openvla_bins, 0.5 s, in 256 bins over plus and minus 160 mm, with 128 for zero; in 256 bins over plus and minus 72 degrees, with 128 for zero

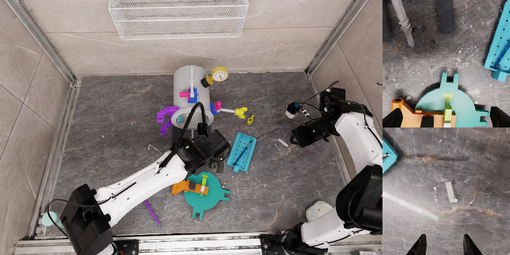R 390 41 800, -13 32 94, 88 -39 25, 40. L 39 113 742, 14 15 98, 99 4 -14, 91. Camera 838, 0 -45 -89

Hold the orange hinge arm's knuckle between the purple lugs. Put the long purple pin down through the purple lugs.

86 133 109 135 122 120 112 107 136 120 123 125 123 255
